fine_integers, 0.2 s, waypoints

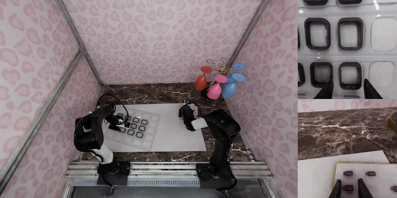R 436 -187 33, 87 -8 -49, -9 -100 1, 27. L 260 300 36, -4 -27 -96, -96 27 -3, 48. Camera -117 36 887, 60 6 -79, 4 -100 -5
43625,-18655,3305,26593,-1081,15582,2732,25954,30020,3644,17665,-23352,2821,4809

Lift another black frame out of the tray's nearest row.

43424,-18488,2417,26517,-1273,15585,2980,25876,30041,3178,17643,-23192,2582,4803
